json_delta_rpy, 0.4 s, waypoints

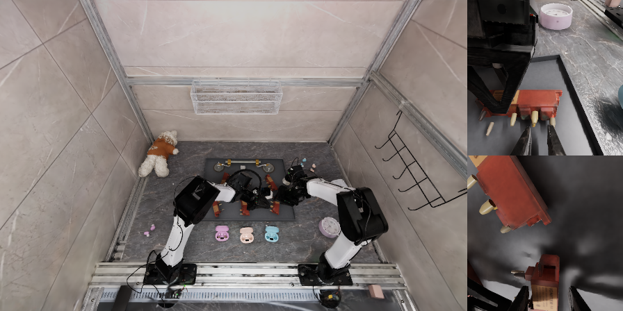R 316 -169 33, 15 39 -91, -19 -89 -41, 37. L 286 -104 41, -19 -87 -46, -98 20 2, 15. Camera -121 62 902, 64 0 -77, 0 -100 1

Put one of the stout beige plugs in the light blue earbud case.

{"right": {"position": {"x": 0.0, "y": 3.3, "z": 0.1}, "rotation": {"roll": 0.0, "pitch": -0.1, "yaw": 0.4}}, "left": {"position": {"x": 4.2, "y": -0.1, "z": 0.7}, "rotation": {"roll": -0.1, "pitch": -0.4, "yaw": 1.2}, "grip": 0.18}}
